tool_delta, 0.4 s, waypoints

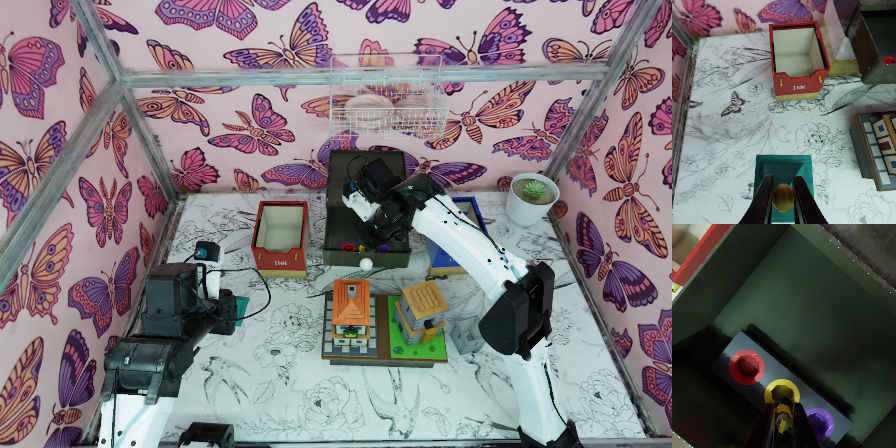R 62 707 536, -24 92 32, 79 0 61, 14. L -214 632 354, 9 66 74, 99 1 -12, 13. Camera 906, -1 77 64, 100 1 0

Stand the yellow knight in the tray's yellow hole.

R507499510500502500486 L500500500500499500493
